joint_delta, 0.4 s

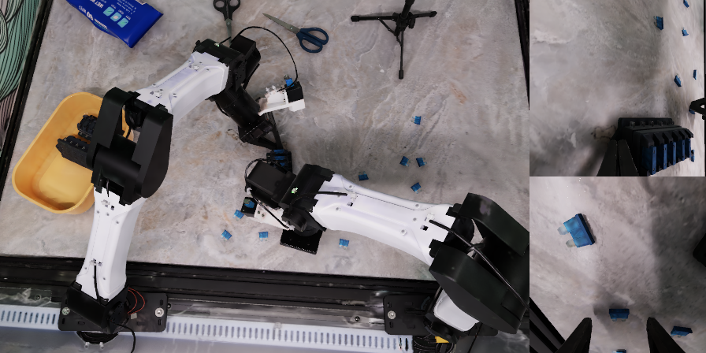R joints 58 102 62 -53 -1 -16, 153 -55 24, -2 -3 -100, 96 -28 -1, 47. L joints -27 140 107 -65 46 46, 333 -3 19, -40 -60 -69, -80 -13 58, 0. Camera -2 -5 845, 31 3 -95, 1 -100 -3

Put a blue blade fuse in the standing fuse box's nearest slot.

R504506527466505524501 L503515495506460504500
